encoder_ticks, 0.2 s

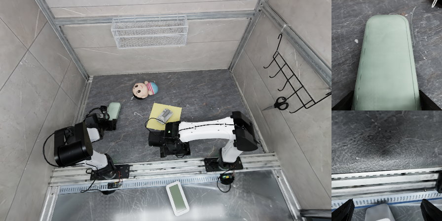R joints 80 95 72 -73 1 80, 50 -45 102, -1 -10 -99, -1 -99 10, 91. L joints 18 84 17 22 19 19, 317 347 18, 74 -11 -66, -15 -99 -1, 77. Camera -184 19 871, 54 -3 -84, -7 -100 0
2958,3129,2868,1214,2059,2961,91,2249,3001,2247,2299,2262,2261,77

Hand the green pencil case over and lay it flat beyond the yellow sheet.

3057,3104,2838,1245,2046,3030,91,2250,3017,2222,2341,2276,2263,35
